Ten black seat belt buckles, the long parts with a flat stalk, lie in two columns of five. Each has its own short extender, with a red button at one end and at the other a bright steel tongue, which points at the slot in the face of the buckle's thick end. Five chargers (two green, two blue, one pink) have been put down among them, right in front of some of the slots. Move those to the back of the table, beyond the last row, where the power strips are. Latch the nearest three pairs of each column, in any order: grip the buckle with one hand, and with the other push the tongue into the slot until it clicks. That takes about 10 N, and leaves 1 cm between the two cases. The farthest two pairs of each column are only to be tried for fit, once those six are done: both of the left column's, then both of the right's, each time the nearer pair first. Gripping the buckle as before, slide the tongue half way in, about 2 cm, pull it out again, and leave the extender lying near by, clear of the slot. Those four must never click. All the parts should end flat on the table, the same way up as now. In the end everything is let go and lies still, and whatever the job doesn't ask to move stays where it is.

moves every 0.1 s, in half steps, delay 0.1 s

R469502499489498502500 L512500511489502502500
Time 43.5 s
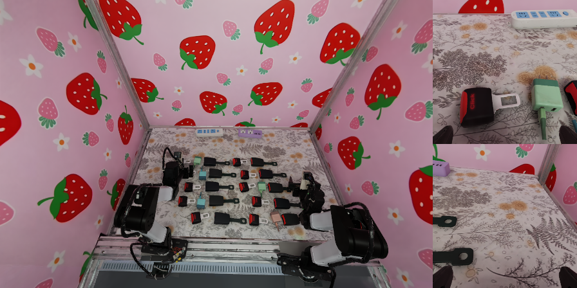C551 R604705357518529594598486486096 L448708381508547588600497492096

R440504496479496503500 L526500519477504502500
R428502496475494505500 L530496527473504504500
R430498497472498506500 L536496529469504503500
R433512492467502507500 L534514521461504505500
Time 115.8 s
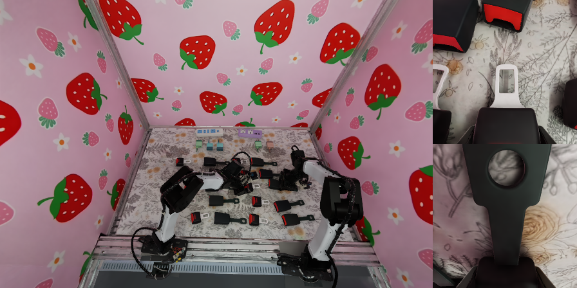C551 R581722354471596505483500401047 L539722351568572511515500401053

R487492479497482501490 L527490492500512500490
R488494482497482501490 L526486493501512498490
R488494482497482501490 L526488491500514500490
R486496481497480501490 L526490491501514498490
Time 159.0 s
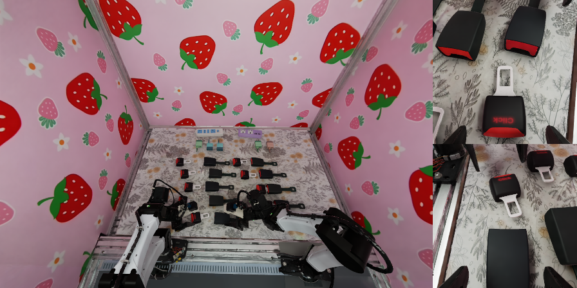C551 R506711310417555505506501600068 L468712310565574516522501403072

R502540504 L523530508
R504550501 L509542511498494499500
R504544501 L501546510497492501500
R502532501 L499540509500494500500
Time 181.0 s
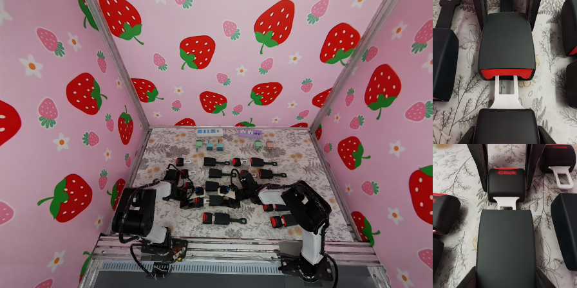C551 R499721333416554497497501600047 L474723332570571503503502400053

L518502495497498498490
L512502496
L509502497
L508502498
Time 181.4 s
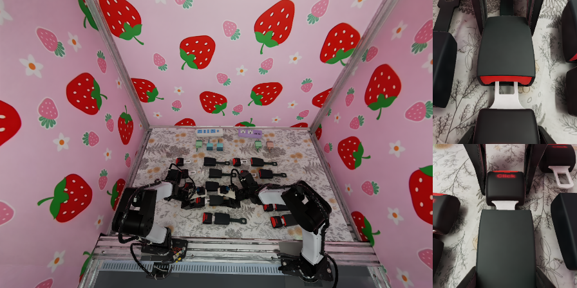C551 R499721333416555497497501600047 L475723332570571503504500400053

L507502497
L507502497
L507502497
L507502497
L505502496
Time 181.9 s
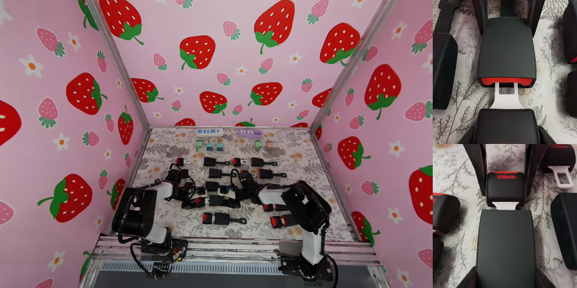C551 R499721333416555497497501600047 L476723332570571503504500400053

L503502495
L503502495
R496506492498498499490 L514498493499504494490
R491510484498496496490 L525496488497506491490
R492516480496496495490 L533494486497508486490
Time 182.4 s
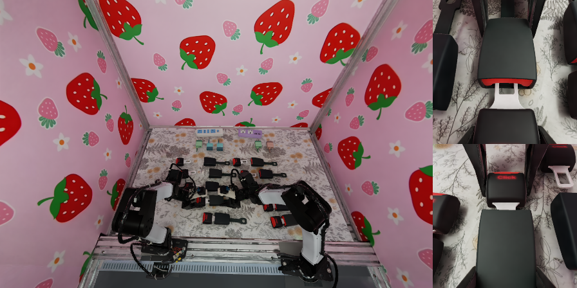C551 R499721333416555497497501600047 L476723332570571503504501400053

R491522477494496494490 L541490482495510482490
R490526472494494494490 L543488478494512479490
R488532468493494493490 L546484478493512478490
R488532468493494493490 L540486476492510480490
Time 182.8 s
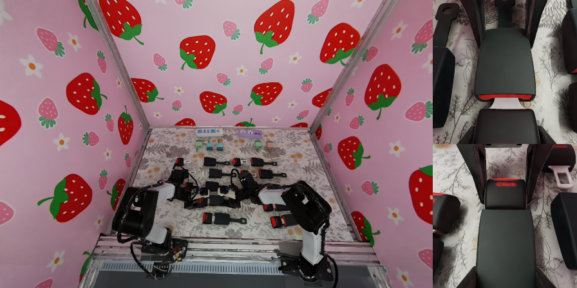C551 R499721333416555497497501600047 L479723332571570503502502400053

R489532469493494493490 L539486478493512478490
R497530476493496493490 L523492484494508487490
R502528482494498491490 L511496488494506491490
R506526487494500491490 L501500491493504496490
R506526487492500490490 L499500490495504497490
R508526491492502490490 L493504493494502498490
R512524493494502491490 L488506497494500501490
R512522496494504491490 L484508499495498504490
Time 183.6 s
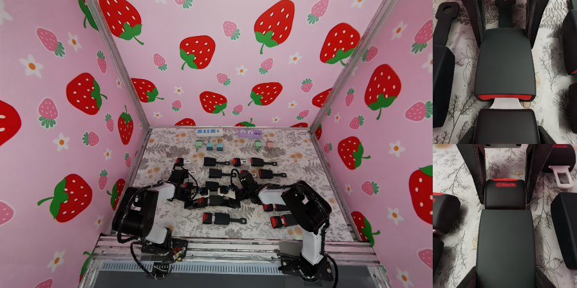C551 R499721333416555497497501600047 L479723332571570503503501400053

R516522498494504491490 L479510498496498507490
R517522499494504491490 L477512499496496509490
R517520499494504491490 L473514501497496512490
R517520499494504491490 L473516501497496512490
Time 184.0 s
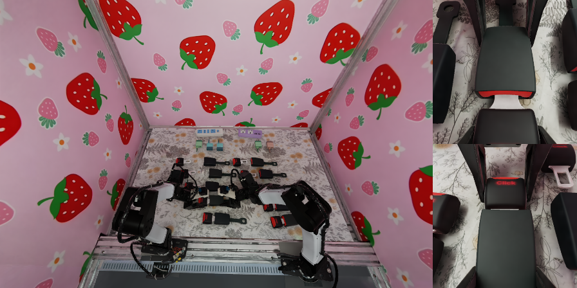C551 R499721333416555497497501600047 L478723332571570503503501400053

R517520499494504491490 L473516501497496512490
R517520499494504491490 L473516501497496512490
R517520499494504491490 L473516501496496514490
R517520499494504491490 L473516501496494514490
R517520499494504491490 L473516501496494514490
R517520499494504491490 L473516501496494514490
R517520499494504491490 L476514501495496511490
R517520499494504491490 L476514501495496511490
R507508497496502495527 L488504499498498506526
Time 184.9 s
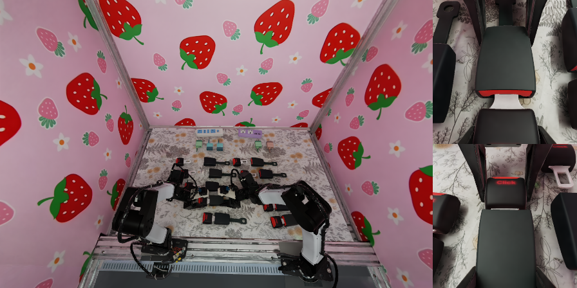C551 R499721333416555497497501600047 L478723332571570503503502400053

R498496496500500500527 L504494498500500500526
R499450504501500503519 L491454503501500498518
R496400521506498506500 L476412511
R486384546506498506500 L456398530502500497500
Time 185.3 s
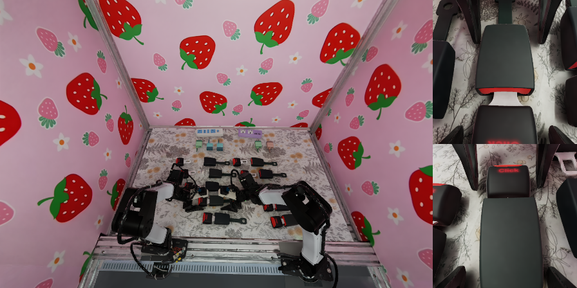C551 R502722331419559496498505600073 L477721332571571503504501400077

R472376575509498511500 L440406539500502493500
R464412579509496511500 L436446532492506490500
R466452566504494508500 L440476522486510488500
R471484543498494506500 L459490511487512487500
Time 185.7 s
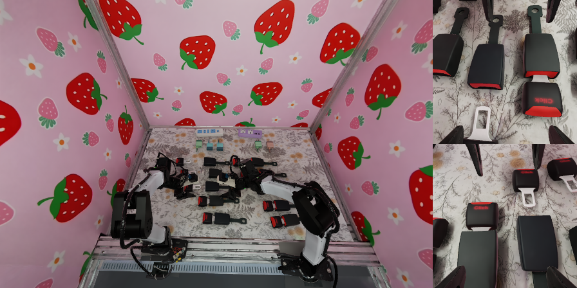C551 R499707343418557501501500600073 L466707344571570510508506401077

R473504533498492506494 L468492512492512487492
R474500528500492507494 L473490516496512488492
R471490533504492512500 L472490520498508489495
R471484533506492513500 L476492518498506489500
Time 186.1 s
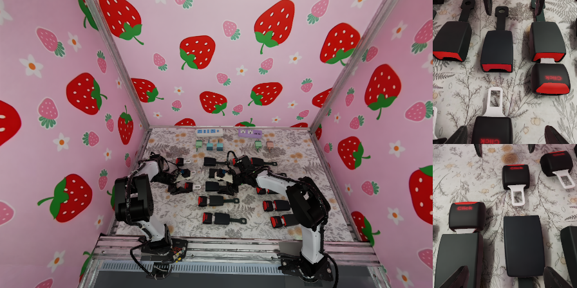C551 R497710348420560498501504600068 L459708349573568505505502400070

R476480522506492513500 L488492504498506489500
R476484518506492513500 L496498499497504491500
R478486514507492514500 L498504499495504489500
R478488514507492514500 L497506501495502489500
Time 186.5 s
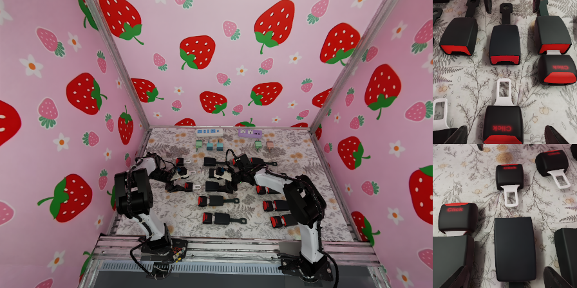C551 R496711350420560498501505600068 L456708351575566504503503400070

R477488516507492514500 L495508504495502489500
R476486518509492516500 L495506504497502491500
R475486519509492516500 L497506505497502491500
R474482521511494517500 L497506505497500491500
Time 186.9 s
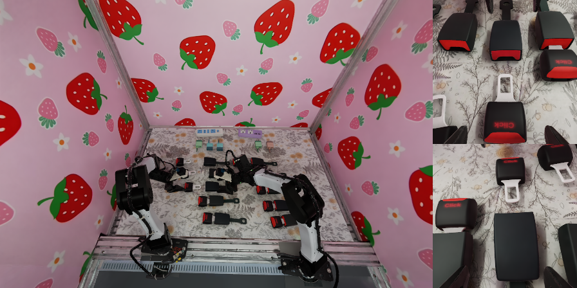C551 R496714350421561497501506600068 L454711352576565503503502400070

R474476521512494518500 L499502502497500491500
R475472519512494518500 L500496500498500492500
R476474518511494517500 L502494501500500493500
R478476514509494516500 L503492499499500494500
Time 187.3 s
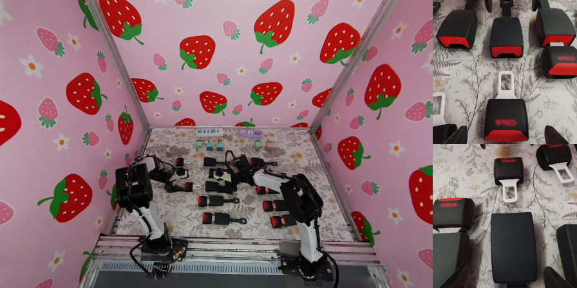C551 R496714351420560498501505600068 L454712352577564503502501400070

R478476514509494516500 L503494499497500493500
R481478514508494513500 L503494499497500493500
R485480512506496509500 L503494499497500493500
R491486506504496505500 L502496497
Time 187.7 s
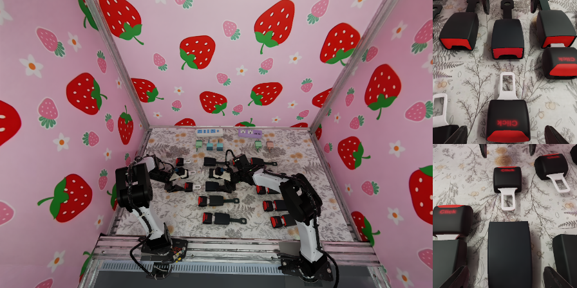C551 R494712352417556498499503600068 L454712352577563503502502400070

R496496502 L502498497
hold
R501506498
R503504499
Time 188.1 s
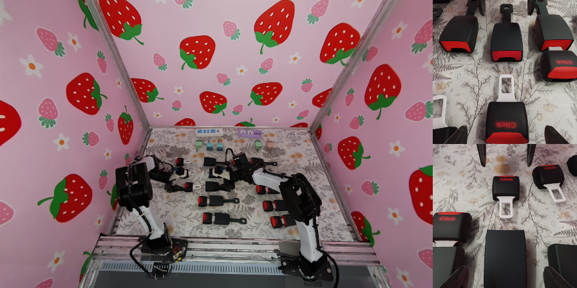C551 R493711353416555497497501600068 L454711352579562502502501400070

hold
hold
R504516498 L514508500
R504532498 L532516499
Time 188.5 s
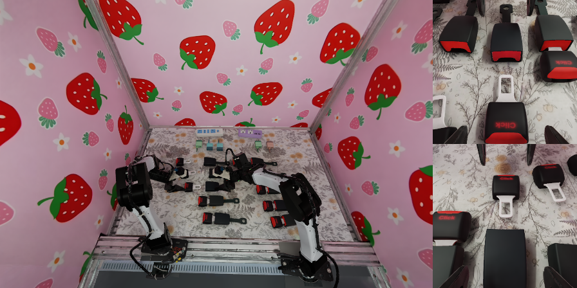C551 R493711353416555497497501600068 L454711352579562502502500400070

R502530497 L530516498
R502536497 L524526497
R503534495 L511528502
R503534495 L506534502
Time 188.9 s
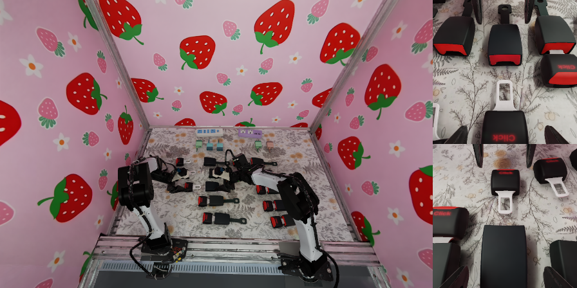C551 R493714353416555497497501600068 L457713352579561502502500400070

R504534493 L506536499
R504528493 L506530499
R504526493 L506524499
R504524493 L506524499
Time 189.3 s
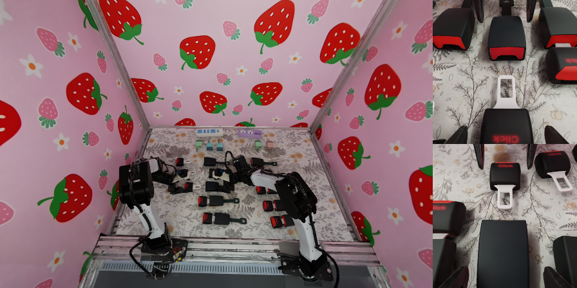C551 R493717353416555497497501600068 L457717352579562502502501400070

R504528493 L507526497
R506530492 L506528494
R506526492 L506524494
R506520492 L506518494
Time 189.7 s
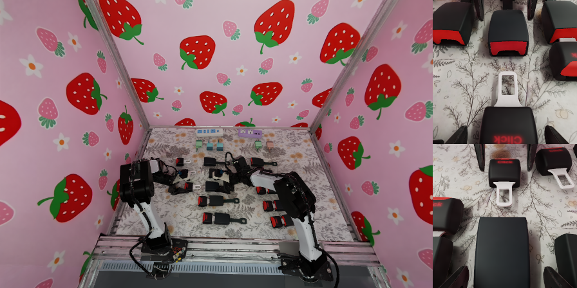C551 R493719353416555497497501600068 L457720352579562502502501400070

R504516493 L507512497
R504514493 L507510497
R504512493 L506510494
R502508497 L506510494
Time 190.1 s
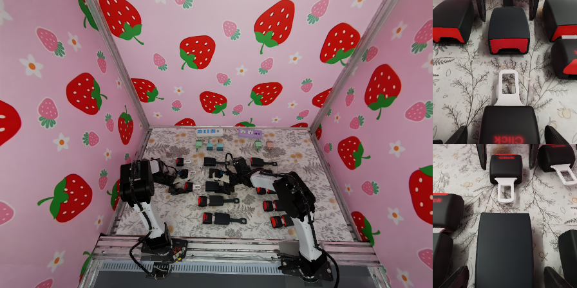C551 R493720353416555497497501600068 L457721353579562503503501400070

R501504498 L506508494
L505504496
hold
hold
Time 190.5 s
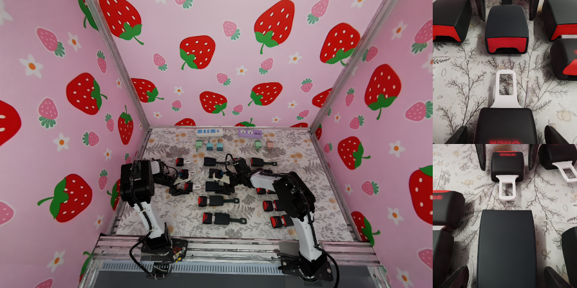C551 R493721352416555497497501600068 L458722352579562503503500400070

hold
hold
R502502501500502500469 L500498500500500500471
R500502500500502500469 L500498500500500500471
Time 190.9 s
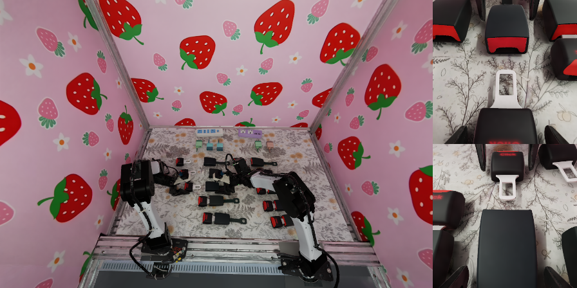C551 R493721352416555497497501600061 L458722352579562503503500400063

R500500500500502500483 L500498500500500500484
R500500500500502500490 L500498500499500502489
R500500500500502500490 L500498500499500502489
R500500500500502500490 L500498500500500500489
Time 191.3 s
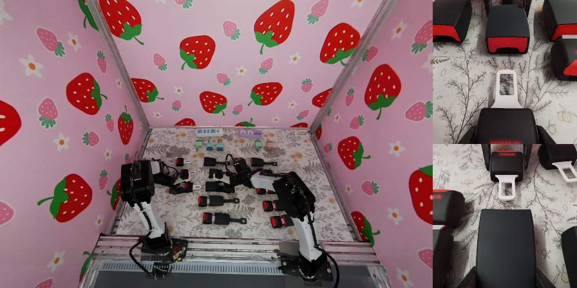C551 R493721352416554497497501600047 L458722352579562503503500400052

L502490501501500503490
L504482501
L503482499
L509482501
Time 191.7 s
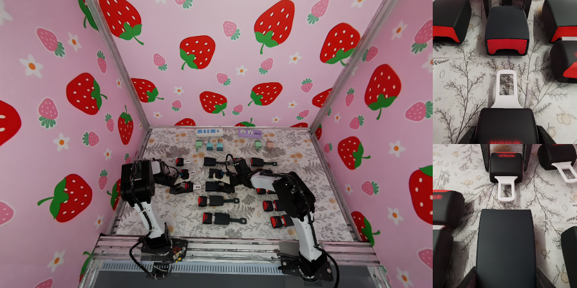C551 R493721352416554497497501600047 L459722352579562502503499400052

L512484501
L516486501
L513490502
L510494507505498503490
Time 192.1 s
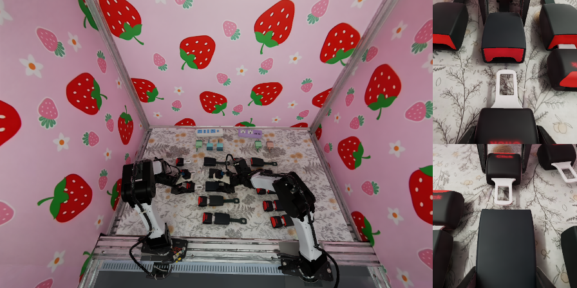C551 R493721352416554498498501600047 L461721351578562500502498400052

L509498508507498504490
L509498508507498504490
L503494509508498506490
L499492512509498504490
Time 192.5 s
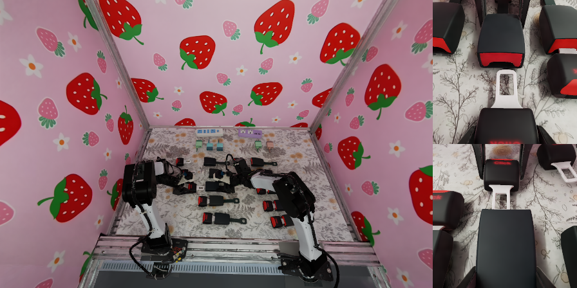C551 R493721352416554498498501600047 L463722351578562500503497400052

L496492509508498503490
L496492509507500504490
L496492507507500504490
L496492507507500504490
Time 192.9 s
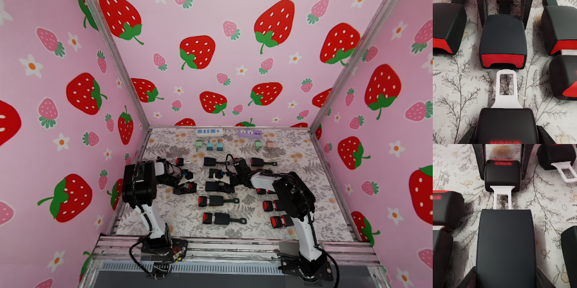C551 R493721352416554498498501600047 L463722351578563501503497400052

L496494507507500504490
L497496505
hold
hold
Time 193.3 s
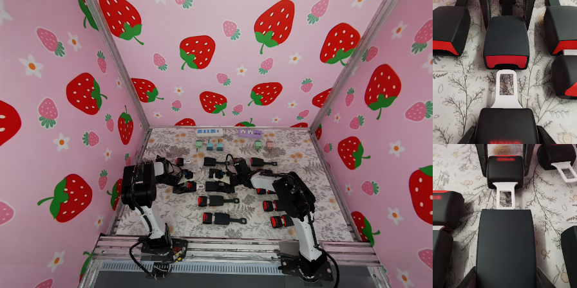C551 R493721352416554498498501600047 L463720352577564503504500400052

hold
hold
L502504501
L501508503501502498490
L503512499500504500490
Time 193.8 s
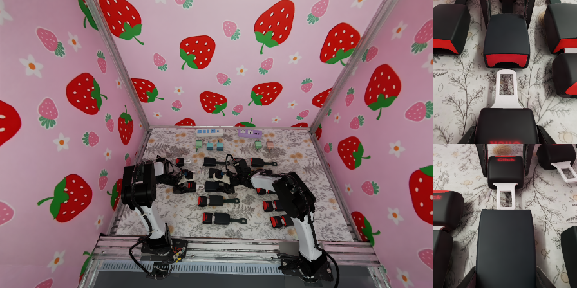C551 R493721352416554498498501600047 L463721352577564503503501400052

L504518498497504501490
L508518496
L511518495
L511518495
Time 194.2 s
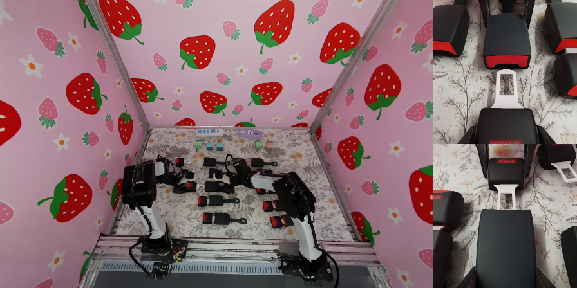C551 R493721352416554498498501600047 L463721352576565503502502400052

L513518494494500501490
L515516496494498501490
L517514497494498501490
L518510498495500497490
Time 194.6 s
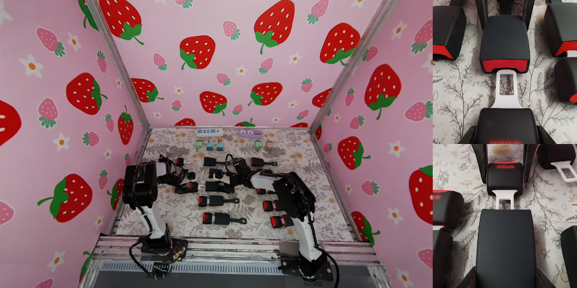C551 R493721352416555498498501600047 L465722352576565502502501400052

L523508501499500494490
L524508499498502492490
L529506500500502493490
L533504501500502493490
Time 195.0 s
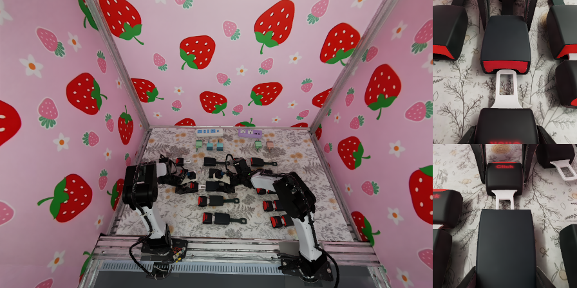C551 R494721353417555499499501600047 L466722352576565503504500400052

L536502500500502493490
L532502499498504492490
R494500498 L528502497498504492490
R494500498 L514502497498502492490
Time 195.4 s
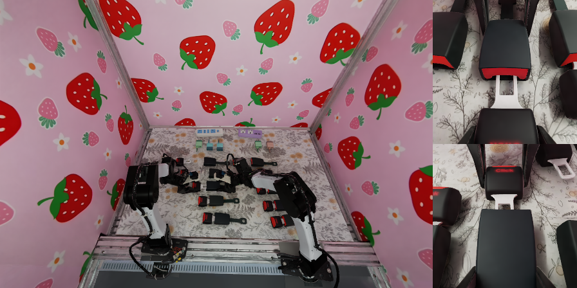C551 R495721353417555499499501600047 L469722353576565503503502400053

R494500498 L511502495496500492490
R494500498 L508502496496500492490
R494500498 L508502496496500492490
R494500498 L508502496496500492490
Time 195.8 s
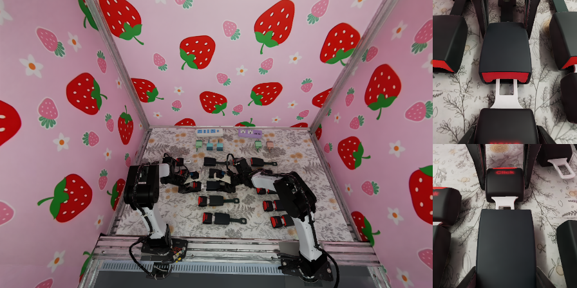C551 R495721353417555499499501600047 L470722353576564503502502400053

R494500498 L506502494496500495490
R494500498 L503502495
R494500498 L503502495
R496500499 L503502495
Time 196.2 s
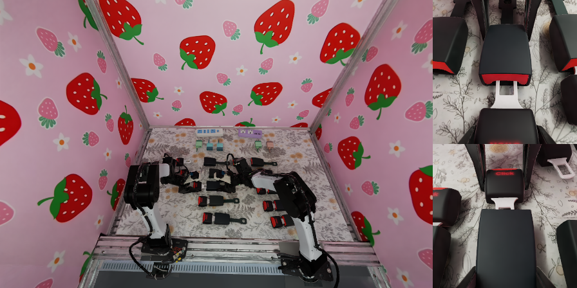C551 R495721353417555499499501600047 L470722353577564503503502400053

R491508489498496499490 L517502489494504494490
R484516480 L530502484494506491490
R482524473496494495490 L543504478492510490490
R482532466494492494490 L553504475492512490490
R482538462493492493490 L555504472489514491490
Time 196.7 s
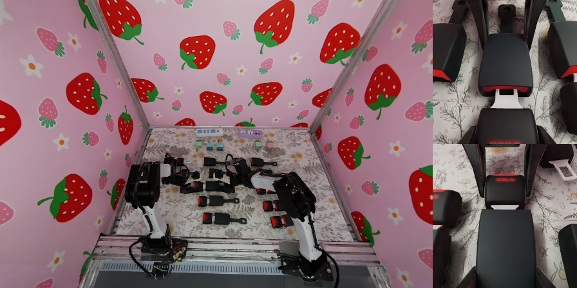C551 R494721353417555499499501600047 L472722352579561502501501400053

R483546457489492491490 L557506468488514489490
R483546457491492492490 L555506467488512489490
R484546458491492492490 L554506469488512489490
R494540469491494492490 L536508478492510494490
R502536479491498492490 L523508484491506499490
R507534486491498492490 L513510492494504501490
R507534486491498492490 L510510492494504501490
R511532491491500492490 L503512495495502504490
R514530493491502492490 L497512501496502507490
R517528497491502492490 L492512502497500508490
R520528499491504492490 L488514504498500511490
